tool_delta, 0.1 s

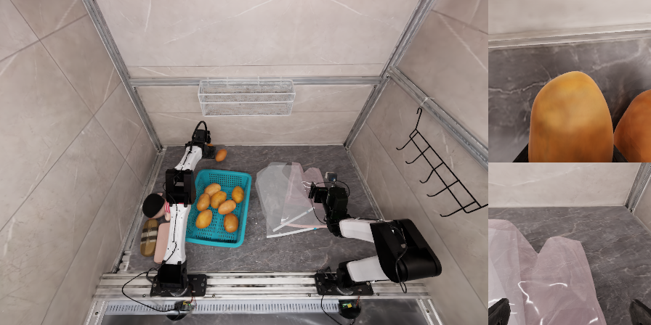R 357 757 504, 13 32 94, 99 -5 -12, 92. L -207 834 774, 6 81 58, 100 -1 -8, 50. Camera 879, 0 76 65, 100 1 0

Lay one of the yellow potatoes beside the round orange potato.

R500500500 L496494510502501498495
